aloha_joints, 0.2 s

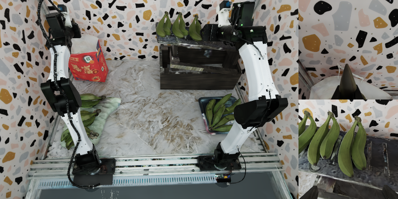R joints 2 101 123 -52 -10 3, 479 -252 414, 85 21 -49, 17 -98 -12, 83. L joints 13 124 128 -19 12 3, 630 415 362, 97 1 -24, 1 -100 1, 15. Camera -179 46 851, 56 -2 -83, -3 -100 0
[0.221, 2.163, 2.236, -0.323, 0.205, 0.053, 0.16, 0.042, 1.761, 2.150, -0.913, -0.168, 0.049, 0.89]

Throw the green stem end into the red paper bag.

[0.221, 2.159, 2.236, -0.320, 0.209, 0.056, 0.11, 0.042, 1.761, 2.150, -0.913, -0.168, 0.049, 0.88]
